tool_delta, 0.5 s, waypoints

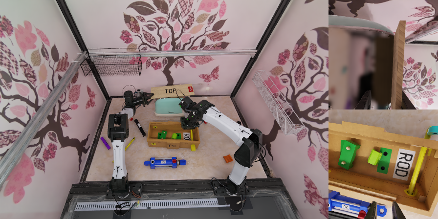R 124 702 432, -18 97 17, 98 15 14, 20. L -97 715 718, 90 2 44, -1 -100 5, 33. Camera 888, -1 77 64, 100 1 0

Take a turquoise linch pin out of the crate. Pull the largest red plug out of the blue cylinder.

R523521511505485550501 L492542429500508500501
